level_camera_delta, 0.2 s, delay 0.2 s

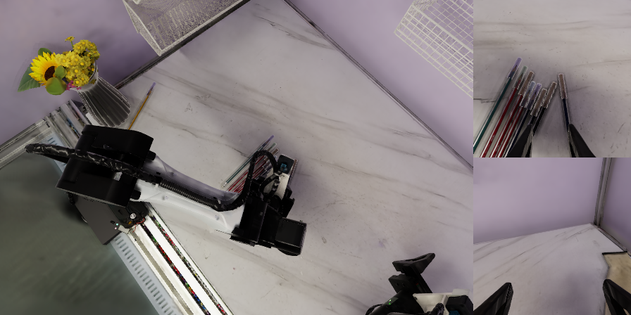R 417 657 -54, 86 15 49, 48 7 -87, 92. L 97 706 157, 36 66 66, 89 -3 -46, 31. Camera 779, 0 96 30, 100 0 0

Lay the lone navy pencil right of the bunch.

L500505475498489507499
